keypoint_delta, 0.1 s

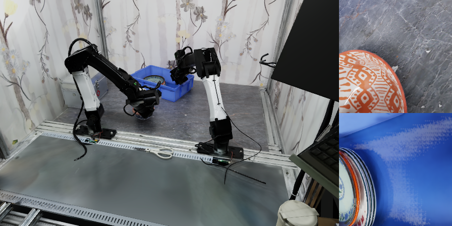R 34 638 1406, -25 76 60, 61 61 -51, 26. L -111 666 1088, 23 72 65, 68 36 -64, 32. Camera 732, 0 52 85, 100 0 0

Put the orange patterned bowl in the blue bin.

R546426448471452519472472532 L509517515499499500505504495
